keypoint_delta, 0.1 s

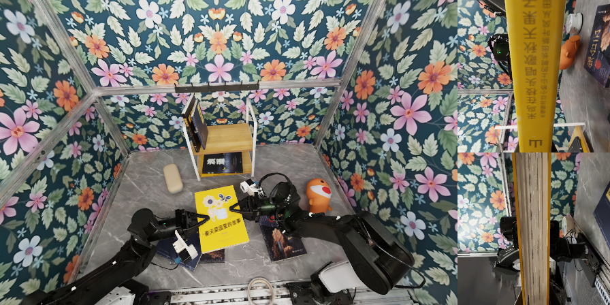R 5 604 319, -100 0 -10, 0 100 -1, 12. L -87 604 284, 97 1 23, -1 100 -1, 12. Camera 821, -1 71 70, 100 2 0

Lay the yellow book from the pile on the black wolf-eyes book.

R500498500501511499500487500 L502493502499486501499510500
